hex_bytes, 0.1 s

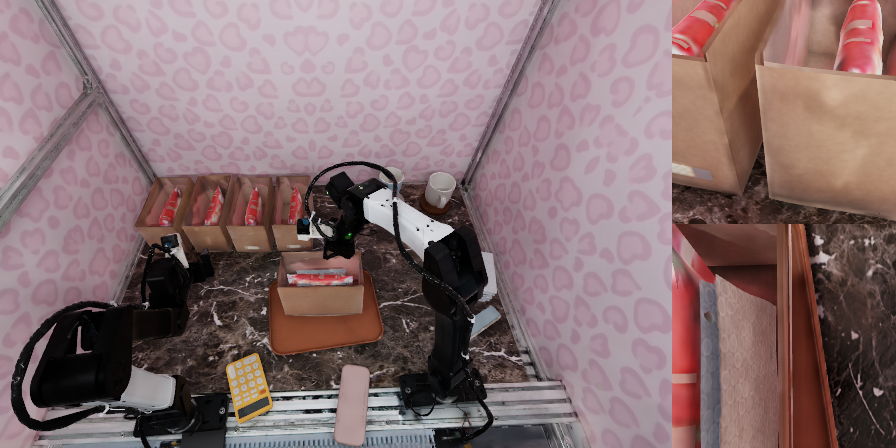R -16 727 456, -43 90 -10, -2 10 99, 4. L -404 769 480, -19 36 91, 98 -1 21, 94. Camera 881, 1 79 61, 100 -1 0

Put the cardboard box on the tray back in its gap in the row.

7B981979A75381193DF87800800800800800800001
